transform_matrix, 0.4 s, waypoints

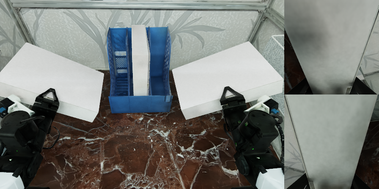R 306 -302 249, 100 -7 -1, -4 -43 -90, 62. L 299 309 245, 100 8 -4, 8 -50 86, 62. Camera -117 -1 707, 68 -1 -73, 0 -100 1
right matrix: -0.059 -0.042 0.997 0.306 -0.901 -0.429 -0.071 -0.302 0.430 -0.903 -0.013 0.249; gripper: 0.062
left matrix: -0.049 0.079 0.996 0.299 0.860 -0.504 0.082 0.309 0.508 0.860 -0.043 0.245; gripper: 0.062

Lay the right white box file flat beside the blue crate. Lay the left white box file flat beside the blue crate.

right matrix: 0.017 -0.059 0.998 0.328 -0.997 -0.077 0.013 -0.331 0.076 -0.995 -0.060 0.166; gripper: 0.021
left matrix: 0.008 0.034 0.999 0.313 0.992 -0.126 -0.004 0.349 0.126 0.991 -0.035 0.198; gripper: 0.022
